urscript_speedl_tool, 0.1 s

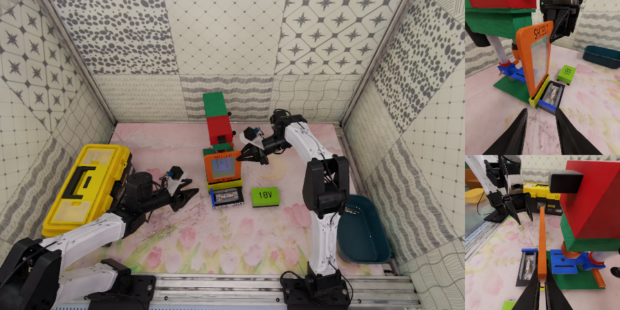R 23 678 502, -91 39 -15, -17 -1 99, 8. L -143 722 410, 75 35 56, 59 0 -80, 42. Camera 883, 0 80 60, 100 0 0

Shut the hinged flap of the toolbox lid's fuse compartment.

speedl(in_tool([-0.069, 0.017, 0.033, 0.07, 0.02, 0.17]), a=5) # right
rq_move(255) # right
speedl(in_tool([0.000, 0.000, 0.000, 0.00, 0.00, 0.00]), a=5) # left
rq_move(137) # left
